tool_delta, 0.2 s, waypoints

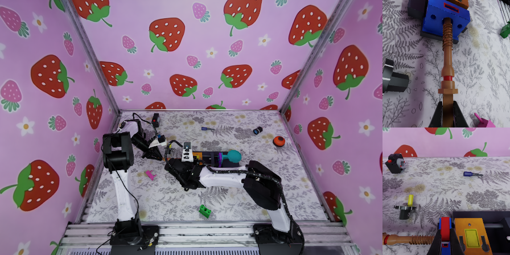R -18 760 454, 2 42 91, 100 0 -2, 10. L -169 827 473, 70 66 -28, -2 -38 -93, 12. Camera 883, 0 77 64, 100 0 0

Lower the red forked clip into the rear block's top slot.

R500500500500500500490 L505500507500501499488
